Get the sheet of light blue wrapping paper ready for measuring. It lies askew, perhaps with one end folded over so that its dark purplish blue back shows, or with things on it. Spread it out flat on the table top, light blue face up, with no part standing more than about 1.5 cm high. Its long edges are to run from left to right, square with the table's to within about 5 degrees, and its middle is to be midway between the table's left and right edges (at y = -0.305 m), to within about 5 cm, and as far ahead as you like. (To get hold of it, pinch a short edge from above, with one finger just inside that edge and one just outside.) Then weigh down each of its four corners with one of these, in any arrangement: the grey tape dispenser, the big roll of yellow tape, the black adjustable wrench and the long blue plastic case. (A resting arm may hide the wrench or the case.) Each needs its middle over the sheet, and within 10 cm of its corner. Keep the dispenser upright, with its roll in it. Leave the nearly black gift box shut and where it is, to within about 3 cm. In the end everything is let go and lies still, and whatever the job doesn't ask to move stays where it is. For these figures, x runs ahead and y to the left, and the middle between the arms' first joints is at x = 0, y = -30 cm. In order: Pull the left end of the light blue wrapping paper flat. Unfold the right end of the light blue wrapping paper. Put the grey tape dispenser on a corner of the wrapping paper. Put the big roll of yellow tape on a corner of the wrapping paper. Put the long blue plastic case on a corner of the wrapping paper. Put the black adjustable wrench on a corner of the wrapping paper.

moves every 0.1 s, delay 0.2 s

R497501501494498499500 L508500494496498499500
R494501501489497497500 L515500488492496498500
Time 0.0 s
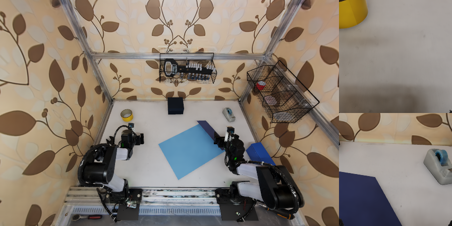C550 R587694373500524597600496501093 L439714384501556583600497500094

R491498503484495496492 L524497481488494497490
R489494506481493495492 L525493479487491497490
R487501504476492494492 L524495476484488497489
R487509499473491493500 L521501472481486497494
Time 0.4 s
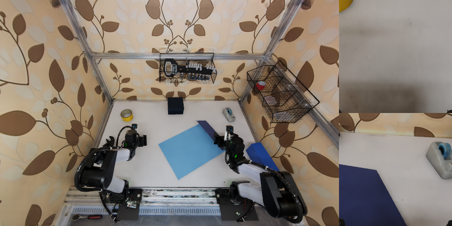C550 R586692374498534594600495504086 L449714380503563578600495500084

R486512495471491493493 L519505469479485498491
R487512494471491493495 L518505467479484498494
R487512495471491493493 L518503466479484498491
R487511494471491492495 L518503466479484499493
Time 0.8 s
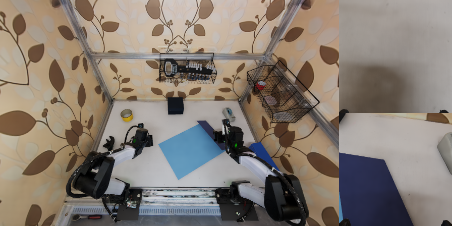C550 R583692376494553585599491512079 L459713373502574568599492506075

R488510493471491492493 L517505465478484499491
R488508492472491493500 L517508464477485500494
R489507491472491493494 L516508462477485501491
R489506490472491493500 L518506462478485501494
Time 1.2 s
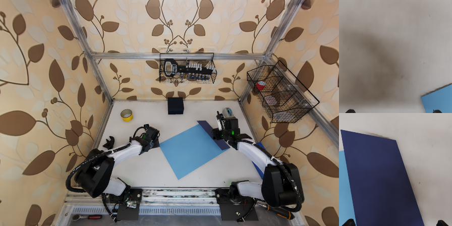C550 R579694377492573568597489522070 L470712365500584554598489517064

R489505489472491493493 L520505462478486500491
R489504488472491493495 L520505462477486499494
R490505486471491493493 L520505461476487499491
R490504485472491494495 L520504461477487500494
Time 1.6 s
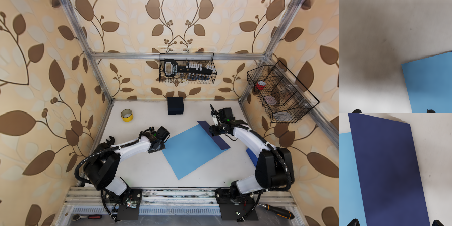C550 R575694379493588547594490532063 L479712356498592538595490528052

R494504483478493495500 L511504468481490501500
R495503482479493495500 L508504470483491502493
R496502482481494496500 L505504472484492502493
R495500488482494496500 L507503474484493502500
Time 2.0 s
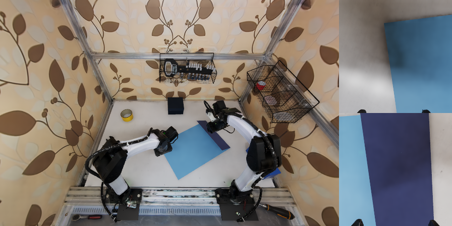C550 R572695380495596527591493540057 L489712348500597523592492538044

R496500487484495497500 L506503476486494502500
R496500486485495497493 L503502479487494503500
R497499486486495497493 L501503480489495503500
R497499487487496497500 L500503482489496503500
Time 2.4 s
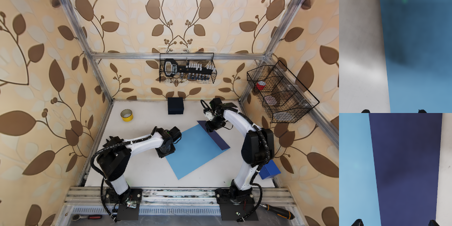C550 R571695380497599515590496544055 L493712343501599513590493543039

R497500487488496498500 L499503483490496503500
R497500487488496498500 L499502484490496504500
R497499487489496498500 L500502483490497504500
R498499489490496498500 L497502485492498504500
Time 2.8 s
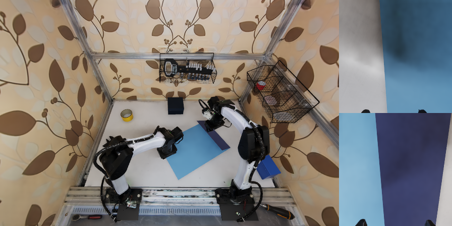C550 R570696379499600507589498546050 L496712340502600507588495547039

R499499488492497498500 L494503487493498504500
R500499488493498499500 L492503488494498505500
R500499489494498499500 L491503489494498505500
R499499490494498499500 L491503490494499505500
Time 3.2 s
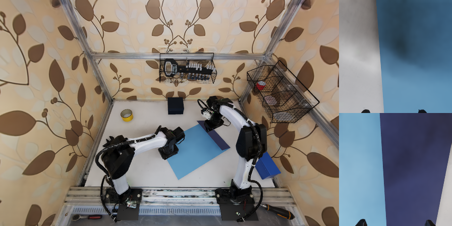C550 R569696379500600503588499548050 L498712339503600505588495548039

R499499492495498499500 L491503490494499505500
R499500494496499500500 L492502492495499504500
R500500495 L494501494497499503500
R500500497 L497500497
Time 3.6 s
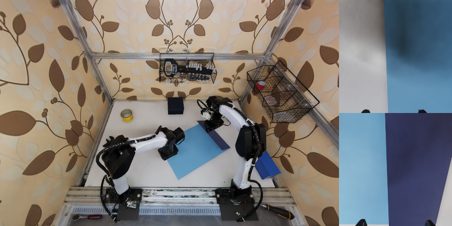C550 R569695378501600500587500549050 L497713337501600502588498548039

R500500500
hold
hold
hold
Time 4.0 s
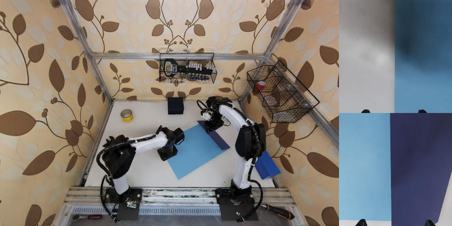C550 R569695376500600498587501549050 L495713336498600500587501549039

R501510502 L501510500
R502520502 L501520500
R502520501 L501519500
R502524499 L499522499
R501523500 L500519501
R501521500 L500518501
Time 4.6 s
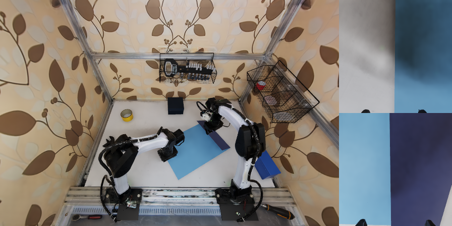C550 R569699376500600498587501549050 L495716336498600499587502549039

R500520500 L500518500
R500518501 L500516500
R501517500 L500515500
R501516499 L499514500
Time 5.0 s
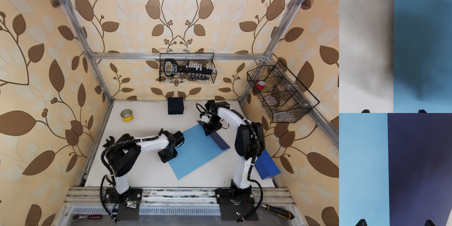C550 R569703377500600498587501549050 L496721336498600500587502549039

R502515498 L499513500
R502514498 L498513500
R502513497 L498513500
R501511497 L498510499
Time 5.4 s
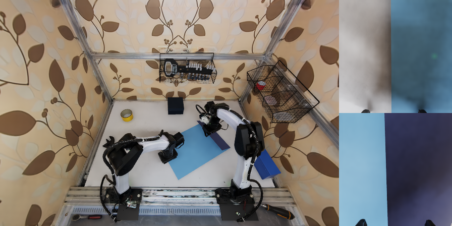C550 R569706377500600498587501549050 L496724336499600500587501549039

R501509497 L498509499
R502508497 L498509499500500500461
R502508496 L498509499500500500461
R502507496 L493509496499500502483
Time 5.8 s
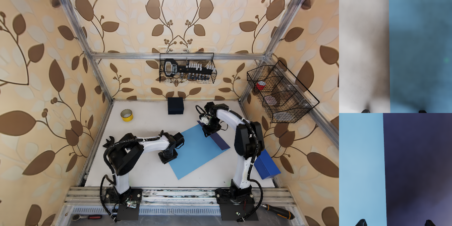C550 R569707377500600499587501549050 L497725337500600501587500549028

R502507496 L495508497499500501493
R502505497 L495508497499500502493
R501503498 L495508497499500502493
R500502499 L495508497
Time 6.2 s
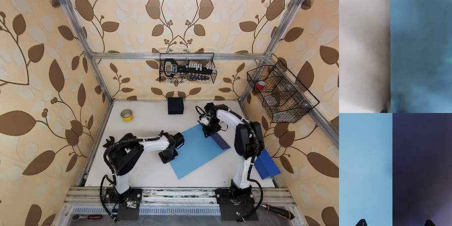C550 R569709377500600498587501549050 L497725337500600501587500549008

L495508497
L495508497
L495508497
L495508497
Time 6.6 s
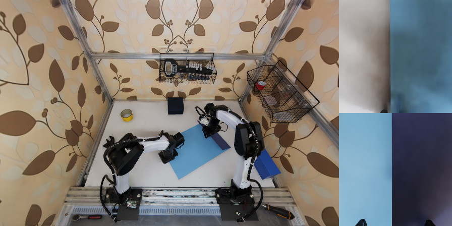C550 R569709376500600498587501549050 L497725337500600501587500549008

L495508497
L495508497
L495508497
R505492504500502499500 L486501502499503501493
R509484508500504499500 L478493507499505502493
R515475514501507500500 L466494513499509502493
R520469517501510500500 L456494519500510502493
R518474513501509500500 L462495515500510501493
R521480508499510499500 L463495514500512501493
R522485503498511499500 L464495517501515500493
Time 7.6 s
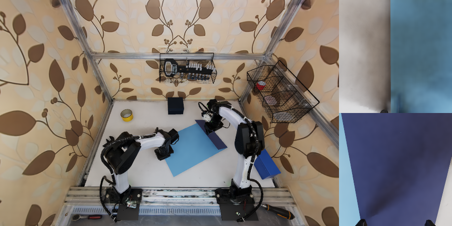C550 R572703381498600500589501545050 L489724342499600500589501546008

R523485504498512499500 L461495519501515500493
R523489502499513499500 L459495521501516500493
R521495500500513499500 L461494522501517500493
R517500497500512499500 L464494520501517500493
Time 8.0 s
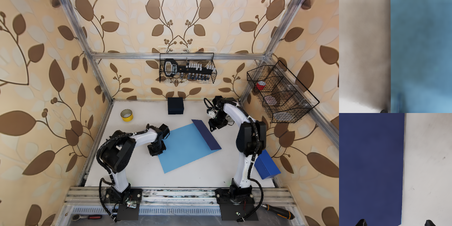C550 R579700383499600499593502536050 L477724348499600499593501538008

R515508493500513499500 L464494522502517500493
R513515489500513499500 L465495525502518500493
R511513491502513499500 L468495526502517500493
R505514492505513499500 L469495528502517500493
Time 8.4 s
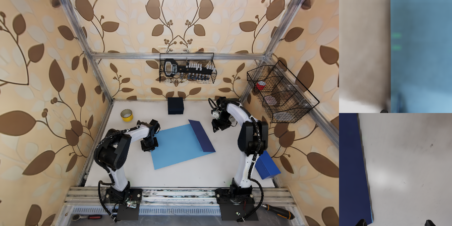C550 R584703380499600494597503525050 L466724355499600499596501527008

R501512494508513499500 L471496525501517500493
R499512494509512499500 L473497523501516500493
R499506500509510499500 L479497518501513500493
R496502504509509499500 L484497514501512500493
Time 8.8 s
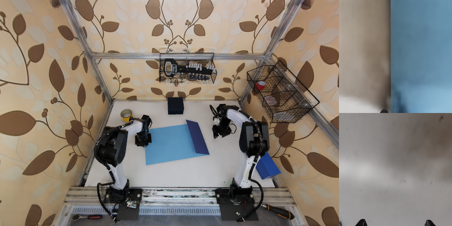C550 R585713374499600491599502514050 L456724364500600499599500516008

R494499506508507499500 L487497512501510501493
R493498504507506499500 L488497512502508501493
R493497503507505499500 L489498511502507501493
R495496502506505499500 L490498510502506500493
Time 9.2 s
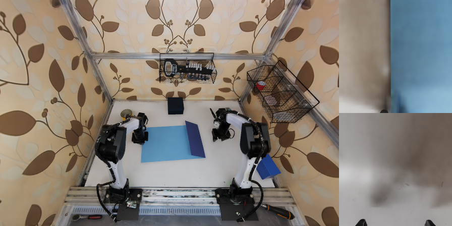C550 R585718371499600493600502507050 L451724368500600499600500507008

R495494503506505499500 L490498510502505500493
R495494503506505499500 L491497511502505500493
R495494503506504499500 L491497511502504501493
R496493502506504499500 L492497510502504501493
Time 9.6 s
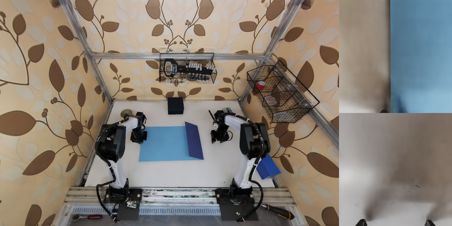C550 R583721370499600493600501504050 L449725370500600499600500503008

R498491504505503499500 L493498507501503501493
R499490505505502499500 L494497505
R499490505504501499500 L495497505
R499490505504501499500 L495497505
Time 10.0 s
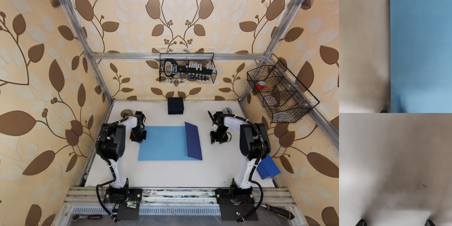C550 R582722369499600494600501501050 L448725371500600499600500500008

R499490505504501499500 L495498504
R500490505504501499500 L496498504
R500491505504501499500 L497498503
R501493504503501499500 L499498502
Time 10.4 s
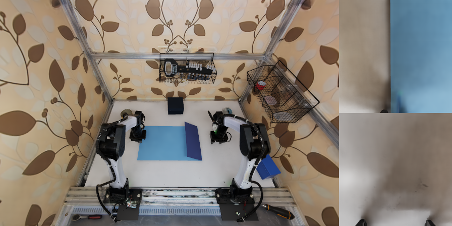C550 R582721369499600495600501501050 L447724372500600499600500500008

R501496503 L499499501
R500499502
hold
hold
